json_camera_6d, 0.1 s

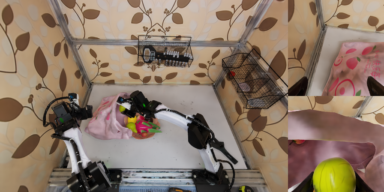R -125 79 880, -72 8 69, 30 -86 42, 59. L -353 71 793, -5 -30 95, 99 -11 1, 93. Camera 917, 1 -63 -77
{"right": {"position": [-0.125, 0.079, 0.880], "rotation": [-0.628, -0.509, -0.589, 0.303, -0.857, 0.417], "gripper": 0.059}, "left": {"position": [-0.353, 0.071, 0.793], "rotation": [-0.105, -0.946, -0.306, 0.993, -0.115, 0.014], "gripper": 0.093}}

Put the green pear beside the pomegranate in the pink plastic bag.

{"right": {"position": [-0.190, 0.089, 0.896], "rotation": [-0.524, -0.507, -0.685, 0.324, -0.862, 0.391], "gripper": 0.055}, "left": {"position": [-0.353, 0.071, 0.793], "rotation": [-0.104, -0.946, -0.306, 0.993, -0.114, 0.012], "gripper": 0.093}}
